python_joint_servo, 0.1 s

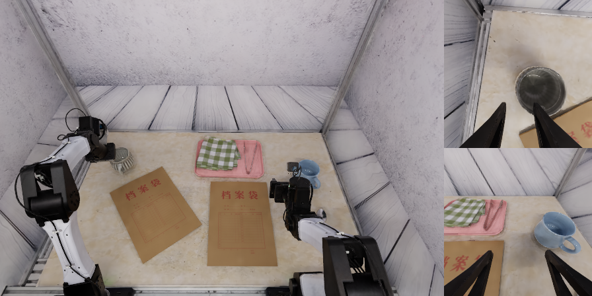R joints 3 74 22 25 5 1, 364 -304 123, 90 -5 -44, -5 -100 2, 80. L joints 10 120 95 -38 -1 3, 503 404 101, 46 11 -88, 14 -99 -4, 39. Camera -149 -67 880, 67 0 -74, 0 -100 0
right.servo_j([0.053, 1.298, 0.387, 0.442, 0.082, 0.013])
right.gripper.move(0.080)
left.servo_j([0.183, 2.091, 1.664, -0.656, -0.013, 0.057])
left.gripper.move(0.039)

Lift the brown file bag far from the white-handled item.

right.servo_j([0.094, 1.090, 0.367, 0.209, 0.032, -0.010])
left.servo_j([0.244, 1.895, 1.475, -0.641, 0.178, -0.043])
left.gripper.move(0.040)
